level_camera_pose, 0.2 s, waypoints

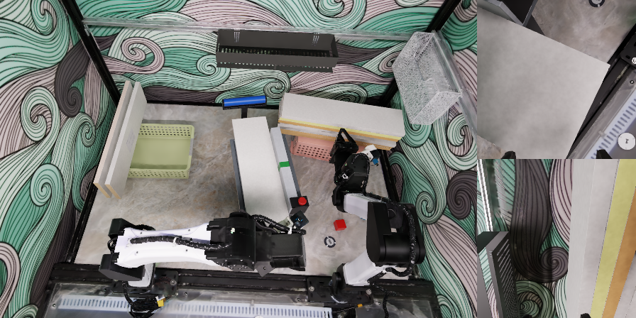R 364 783 570, 11 1 99, 0 100 -1, 29. L 87 695 180, 32 89 33, 55 11 -83, 49. Camera 1000, 2 86 51, 100 -2 0
R591696393511501599500600499029 L522674295532589533555511417049

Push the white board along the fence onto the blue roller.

R591696393511500599500600500030 L522674295532589533555511417050
